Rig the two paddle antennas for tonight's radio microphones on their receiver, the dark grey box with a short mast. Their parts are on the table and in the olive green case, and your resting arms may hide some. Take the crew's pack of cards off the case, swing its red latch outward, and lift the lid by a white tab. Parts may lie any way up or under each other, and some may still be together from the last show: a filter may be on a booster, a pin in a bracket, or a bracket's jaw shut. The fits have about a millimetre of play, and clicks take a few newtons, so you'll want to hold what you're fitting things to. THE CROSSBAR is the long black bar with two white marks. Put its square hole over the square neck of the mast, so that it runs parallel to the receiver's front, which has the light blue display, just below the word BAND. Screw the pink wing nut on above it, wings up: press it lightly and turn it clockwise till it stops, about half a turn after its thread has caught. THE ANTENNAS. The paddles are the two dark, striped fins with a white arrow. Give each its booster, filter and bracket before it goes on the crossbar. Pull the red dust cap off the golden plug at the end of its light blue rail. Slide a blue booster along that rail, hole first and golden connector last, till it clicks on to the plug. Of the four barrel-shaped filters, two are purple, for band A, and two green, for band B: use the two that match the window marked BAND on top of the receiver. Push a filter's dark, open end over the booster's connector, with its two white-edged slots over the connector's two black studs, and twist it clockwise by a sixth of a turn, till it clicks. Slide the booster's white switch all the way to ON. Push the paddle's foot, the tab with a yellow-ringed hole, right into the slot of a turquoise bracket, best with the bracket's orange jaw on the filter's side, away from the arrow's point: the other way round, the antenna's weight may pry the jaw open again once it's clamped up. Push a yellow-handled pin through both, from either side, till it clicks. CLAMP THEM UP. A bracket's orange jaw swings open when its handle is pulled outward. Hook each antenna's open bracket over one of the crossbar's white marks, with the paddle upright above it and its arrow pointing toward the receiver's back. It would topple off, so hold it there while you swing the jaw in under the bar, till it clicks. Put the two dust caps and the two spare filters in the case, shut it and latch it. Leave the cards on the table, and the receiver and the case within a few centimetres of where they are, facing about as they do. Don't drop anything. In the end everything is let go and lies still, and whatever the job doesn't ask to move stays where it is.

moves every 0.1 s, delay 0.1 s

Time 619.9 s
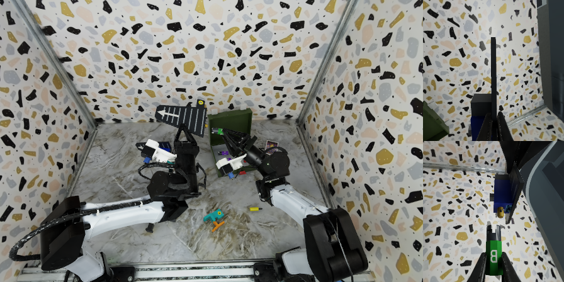C551 R511630368423467555522406474017 L480616361489469594525407472005

R500491502503502502490
R500492501503501501490
R500493500
R500495499
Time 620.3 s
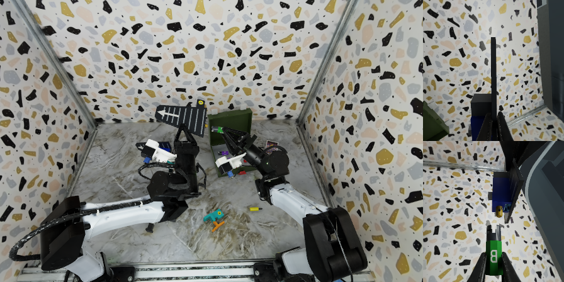C551 R511628369424465555523406473017 L480616361489469594525407472005

R500497499
hold
hold
hold
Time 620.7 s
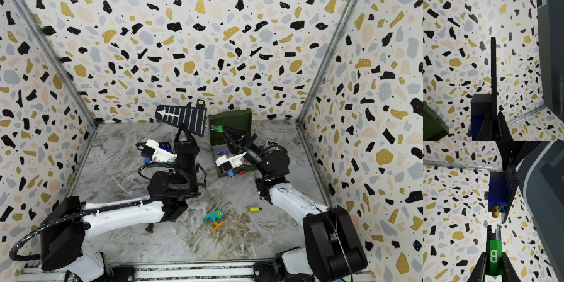C551 R511627369424464555523407471017 L480616361489469594525407472005

hold
hold
R498499501500497500490
R497496501500494500490
R494495501500493500490
